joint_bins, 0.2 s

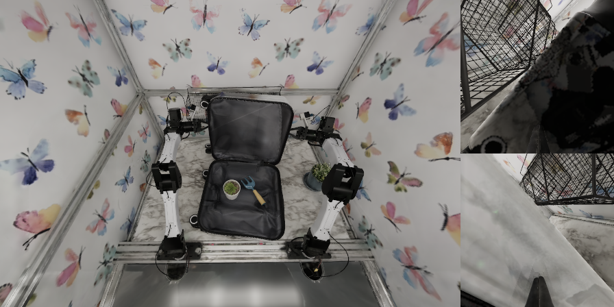R joints -12 121 111 -29 -80 11, 507 -249 307, 35 93 -9, 59 -29 -75, 0. L joints 4 138 137 -24 79 -23, 561 180 309, 24 -97 -10, -64 -23 73, 0. Camera -116 65 897, 63 0 -78, -1 -100 0

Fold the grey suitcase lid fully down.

128 129 129 126 127 126 0 128 128 128 128 128 128 0
